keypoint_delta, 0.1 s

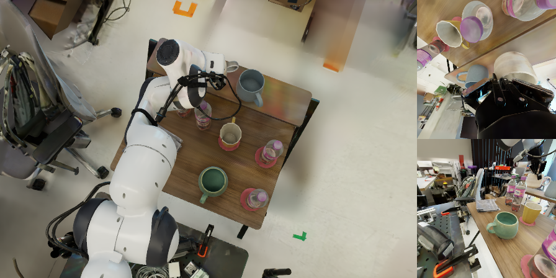R 43 1038 478, 42 88 20, -57 9 82, 9. Camera 1264, 0 97 24, 100 0 0

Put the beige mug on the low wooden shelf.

R501514509490503510499501496
